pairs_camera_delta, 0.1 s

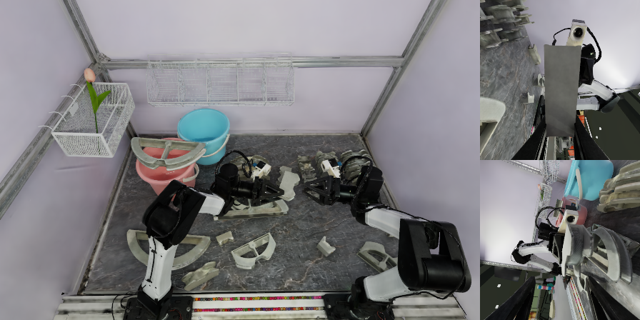R 221 93 792, -98 -13 16, 9 42 90, 67. L 132 116 812, 99 13 -10, -2 -52 -85, 30. Camera 864, 0 -64 -77

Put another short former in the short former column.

R: position x=-2 y=+11 z=+1 rotation rx=-1.8 ry=-0.9 rz=-0.5 grip=-1 | L: position x=-1 y=-6 z=-11 rotation rx=+4.9 ry=+2.9 rz=-1.3 grip=-30
